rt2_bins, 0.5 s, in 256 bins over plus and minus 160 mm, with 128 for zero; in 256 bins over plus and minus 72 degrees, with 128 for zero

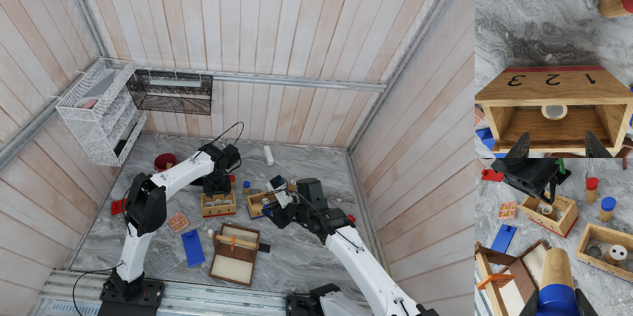R 247 -122 204, 37 65 -66, 69 -67 -27, 30. L 340 62 107, 0 0 -100, 20 -98 0, 48. Camera -106 -41 880, 64 4 -77, 9 -100 2

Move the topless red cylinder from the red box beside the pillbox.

0 128 128 128 128 128 128 204 124 131 115 128 128 131 123
